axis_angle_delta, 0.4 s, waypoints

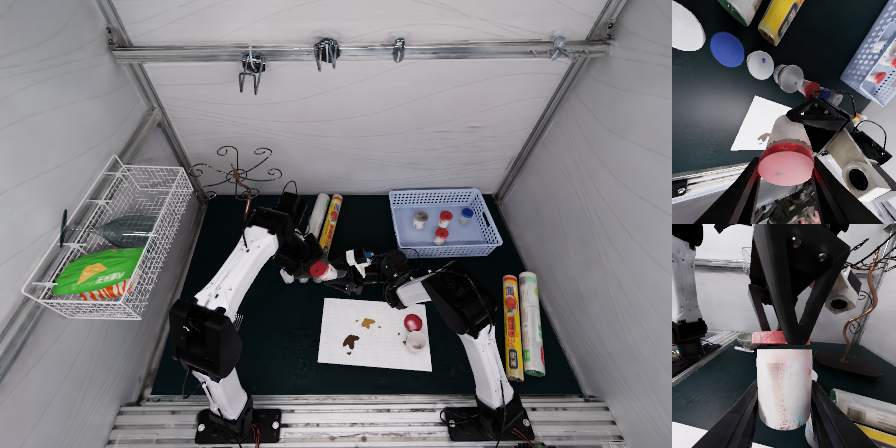R 344 85 139, -7 99 10, 100 6 6, 45. L 337 114 190, 7 -45 -89, 42 -80 43, 52. Camera -83 62 905, 62 0 -78, -1 -100 -1

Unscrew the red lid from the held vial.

right position: 0.0 0.0 0.1; rotation: 0.54 -0.84 0.00 0.4; gripper: 3.2
left position: 0.2 0.0 1.0; rotation: -0.56 -0.81 0.19 1.2; gripper: 4.5
